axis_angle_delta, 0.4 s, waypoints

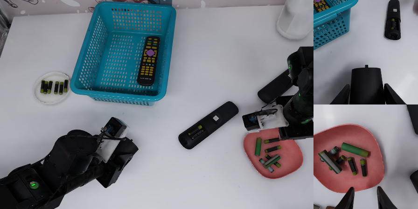R 290 -301 72, 1 -1 -100, 99 11 1, 33. L 223 102 83, 56 -48 -68, -65 -76 1, 49. Camera 10 -15 724, 47 4 -88, 3 -100 -3

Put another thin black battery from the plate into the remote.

right position: -0.1 -0.3 -2.1; rotation: 0.10 0.13 0.99 5.2; gripper: 3.4
left position: 0.0 0.0 0.0; rotation: 0.46 -0.46 -0.76 0.1; gripper: 4.6
